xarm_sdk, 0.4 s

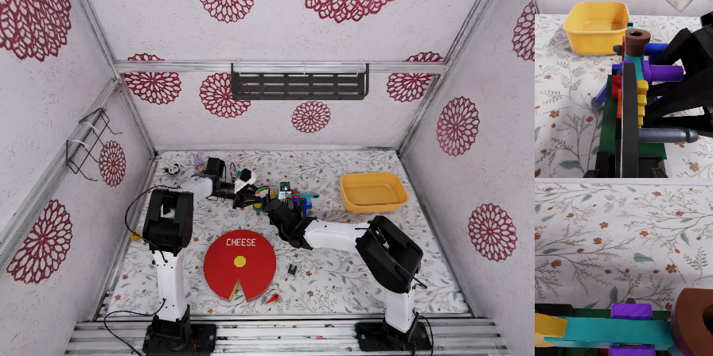R 401 -3 97, 87 2 -50, 2 -100 1, 32. L 422 83 115, 0 -96 -29, -100 0 1, 29. Camera -129 61 885, 64 -1 -77, -1 -100 0
right.set_servo_cartesian([400.7, -3.2, 97.0, 179.2, -60.1, 2.1])
right.set_gripper_position(310)
left.set_servo_cartesian([422.2, 82.6, 115.1, 177.8, -72.9, -87.8])
left.set_gripper_position(283)

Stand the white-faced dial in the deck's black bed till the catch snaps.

right.set_servo_cartesian([402.5, -4.8, 98.0, 180.4, -60.4, 0.7])
right.set_gripper_position(193)
left.set_servo_cartesian([422.4, 84.6, 124.2, 181.0, -74.9, -91.4])
left.set_gripper_position(290)
